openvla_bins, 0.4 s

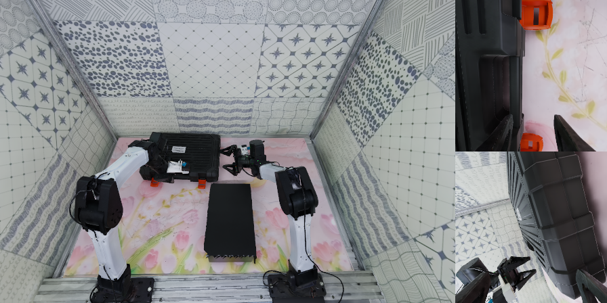R -22 37 979, -90 -7 43, 20 81 55, 86. L -249 113 929, 24 51 83, 2 85 -53, 43. Camera 894, 2 -63 -78

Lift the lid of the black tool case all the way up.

128 128 128 128 128 128 255 128 128 128 128 128 128 127
